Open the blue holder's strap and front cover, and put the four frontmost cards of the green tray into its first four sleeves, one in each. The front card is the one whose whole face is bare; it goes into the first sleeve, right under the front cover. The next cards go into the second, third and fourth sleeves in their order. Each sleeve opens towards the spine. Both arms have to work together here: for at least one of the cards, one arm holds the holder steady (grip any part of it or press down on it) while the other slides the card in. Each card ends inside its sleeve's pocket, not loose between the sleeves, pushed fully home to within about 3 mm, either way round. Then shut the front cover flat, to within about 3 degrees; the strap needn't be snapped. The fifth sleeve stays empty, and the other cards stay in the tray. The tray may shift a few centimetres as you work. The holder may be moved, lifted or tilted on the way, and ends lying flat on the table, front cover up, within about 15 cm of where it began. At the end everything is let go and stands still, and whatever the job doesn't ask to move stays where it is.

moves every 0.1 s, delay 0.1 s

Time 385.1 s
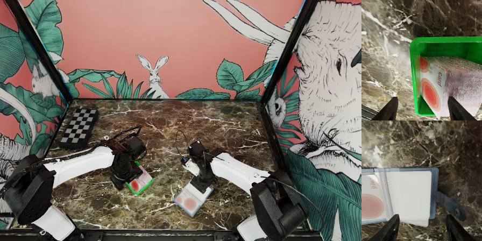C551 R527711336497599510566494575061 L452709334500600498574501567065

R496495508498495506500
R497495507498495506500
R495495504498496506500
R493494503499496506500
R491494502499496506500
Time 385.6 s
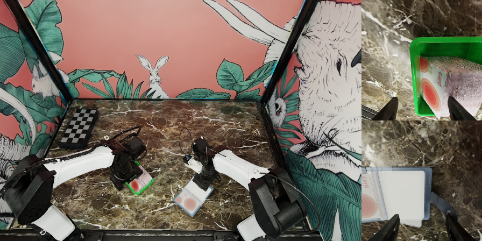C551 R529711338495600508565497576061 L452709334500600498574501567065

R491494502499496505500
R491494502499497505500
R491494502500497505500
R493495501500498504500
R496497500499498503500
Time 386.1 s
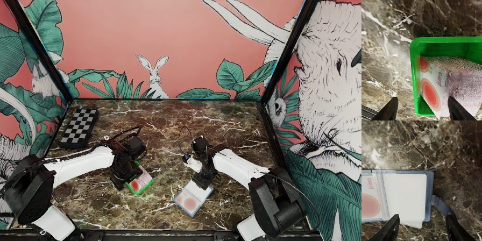C551 R527710339492599508563499577061 L452709334500600498574501567065

R498497500
R499498501
hold
hold
hold
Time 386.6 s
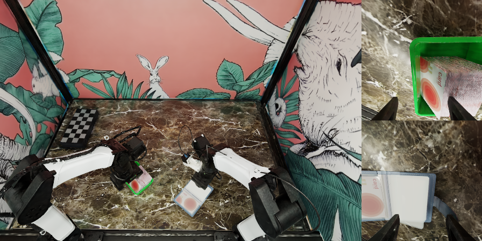C551 R526710339490599507562501578061 L452709334500600498574501567065

hold
L500500500500500500460
L500500500500500500460
L500500500500500500460
L500500500500500500473
L500500500500500501484
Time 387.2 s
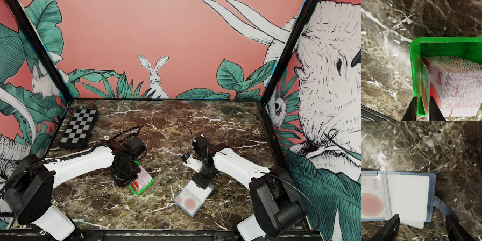C551 R526710339490599507562501578061 L452709334500600498574501567000

hold
hold
hold
hold
hold
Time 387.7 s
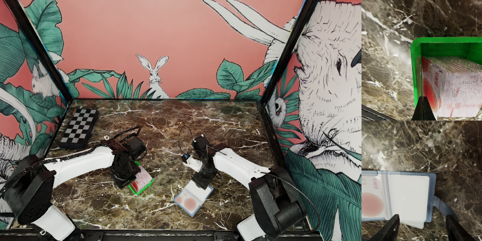C551 R526710339490599507562501578061 L452709334500600498574502567000

hold
hold
hold
hold
R499498498498508499500 L500493501
R498496496495515499500 L500487501501500499500
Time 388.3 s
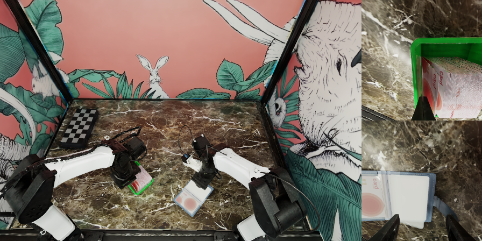C551 R526709339490599507563501578061 L452709334499600498574502567000

R497494495492521499500 L499477501502500498500
R497495492490524499500 L499469500503500497500
R497496489489526499500 L504462499507500494500
R496497486488526499500 L508459498509499491500
R495496486487527499500 L519468496512498488500
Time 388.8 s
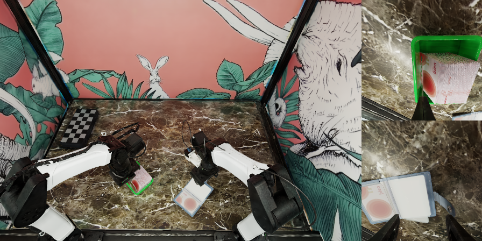C551 R526706339492600502582506557061 L452700334503600502574497567000

R493496486487527499500 L529478494514498486500
R493495485487527500500 L540488494517497483500
R493495484487527500500 L544495496519496481500
R494495484487527500500 L548496500521494479500
R494495485487527499500 L551494504522493477500
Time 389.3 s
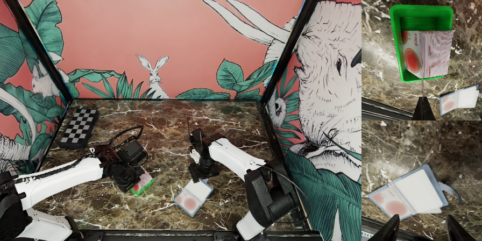C551 R524704337491599492595511528061 L464698329517597518573475564000

R494495485487527499500 L554491506523493475500
R494495485486527499500 L555489507524493474500
R494495486487527499532 L556490507523493474500
R495496486487526499532 L557490508523493473500
R496497488489520499517 L548489510518493476500
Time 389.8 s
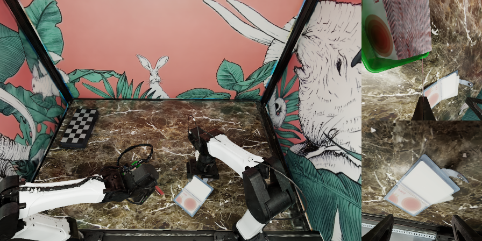C551 R522702335488598484599512496092 L482701325536584540563446556000

R497497488489519499500 L546493509517493478500
R497496489489520499500 L547494508517494478500
R497497490490519499500 L544495505516495480500
R497496490490519499500 L545495502516495479500
R497497490490520499500 L547492503517495477500
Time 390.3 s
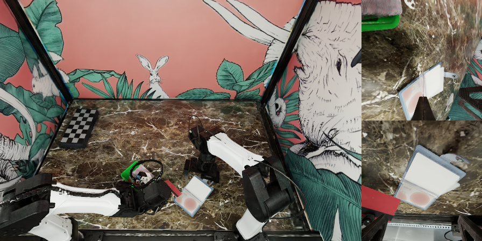C551 R521700333484596479596511474093 L496706325547570554552429547000

R498497490490519499500 L544491503516495478500
R498497490490518499500 L541491502515496479500
R497496491491517499500 L537487504514495479500
R497496491491515499500 L535484503514496479500
R498497492492513499500 L533481503512497481500
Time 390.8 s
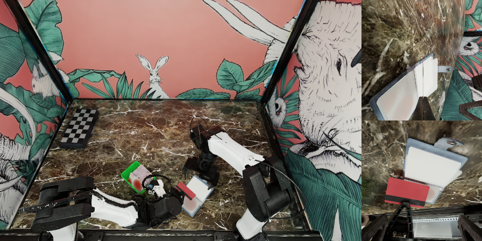C551 R520699332479595475589508455093 L509713323554555564541417537000

R499497492493511500500 L529476503511498482500
R498500491492513499500 L522473504508498485500
R496501489491516499500 L515475503506499488500
R496505488492514499500 L510479503505500491500
R497508488493511499500 L508483501504500493500
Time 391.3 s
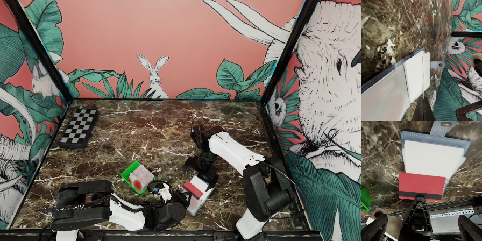C551 R519698331476593473581505442093 L515711324557545569531411532000

R497510488494507499500 L507485501504500494500
R496510489496506500500 L507486500503500495500
R496511490496505500500 L506488500502501495500
R497509490497504500500 L505491500502501497500
R497506492497502500500 L503494500
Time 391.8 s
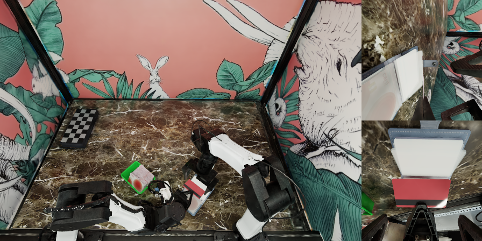C551 R519701329474592472577502436093 L516708324559541570528409530000

R498504492 L501497500
R498503492
R499503491
R499503491
R499503492
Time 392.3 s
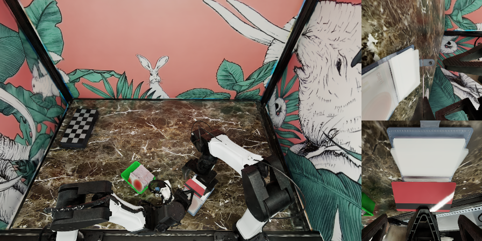C551 R518702329474592471576502435093 L517707324560539570527408529000

R500502495
R500500498
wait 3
R498503498
R496505497500499501500
R496505498
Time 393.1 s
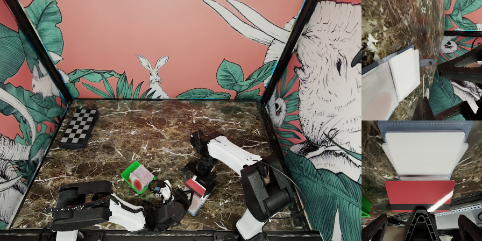C551 R518703327474592469576500436093 L517707324560539570527408529000

R495505500
R495506501501500502500
R495506500
R497506500
R497505502
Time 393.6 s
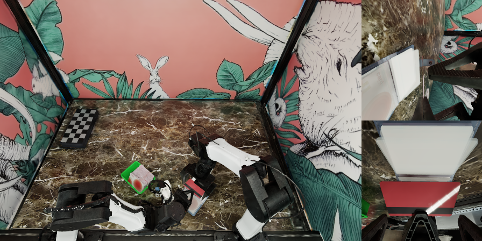C551 R517705326473591470577502436093 L517707324560539570527408529000

R498505502
R499505501
R499505501
R499505501
R499505501
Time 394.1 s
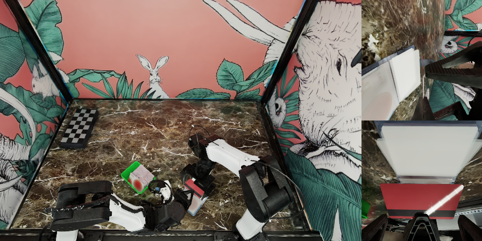C551 R516705326472591470577503436093 L517707324560540570527408529000

R499505500
R500504500
R500504500
R500503500
R500503500
R500503501
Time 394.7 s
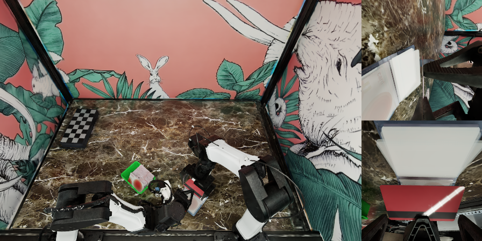C551 R516706326472591470577503436093 L517707324560540570527408529000

R500502500
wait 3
R500500500
hold
R500501500
hold
hold
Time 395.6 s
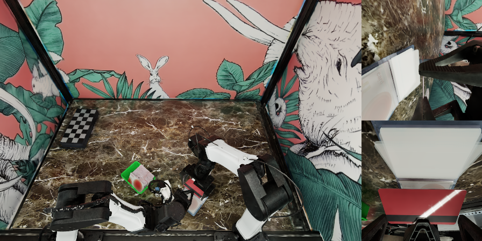C551 R516707326472591470577502436093 L517707324560540570527408529000

hold
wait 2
R500500500500500500488
R500500500500500500488
R500500500500500500493
hold
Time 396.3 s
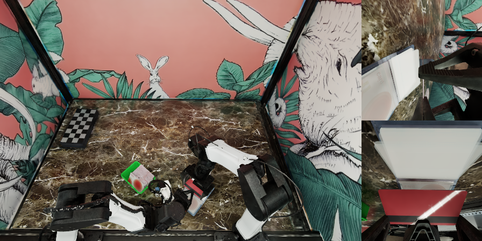C551 R516707326472591470577502436085 L517707324560540570527408529000

hold
hold
R500500500500500500506
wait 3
L500500500500500500514
L500500500500500500508
L500500500500500500505
hold
hold
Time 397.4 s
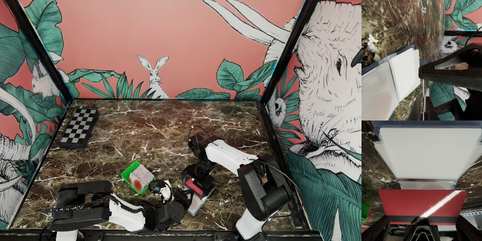C551 R516707326472591470577502436085 L517707324560540570527408529007

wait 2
L498499498500500500505
L497498495500500500505
L492498488498501501500
R500501500 L488498482496502502500
R499504498503500497500 L486508480493504506494
